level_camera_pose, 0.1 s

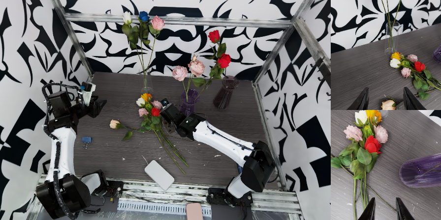R 38 753 423, -13 78 61, 87 -21 45, 27. L -296 665 479, 44 42 79, 87 -1 -48, 46. Camera 928, 1 84 54, 100 -1 0
R509688356487578561587479545027 L426666370544542579587499452046

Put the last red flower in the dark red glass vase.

R506693352496584554587476543020 L426666370544542579588499452046
